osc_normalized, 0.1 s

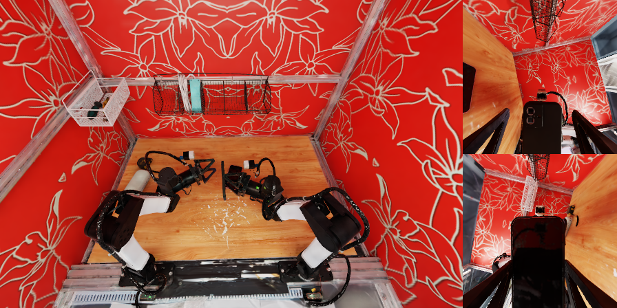R 293 -5 212, 35 93 9, 25 0 -97, 74. L 353 56 224, 47 -88 11, -25 -1 97, 92. Camera -131 -14 866, 65 -1 -76, -2 -100 0

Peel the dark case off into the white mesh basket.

[0.000, 0.000, 0.000, 0.000, 0.000, 0.000, 0.30, 0.000, 0.000, 0.000, 0.000, 0.000, 0.000, -0.98]
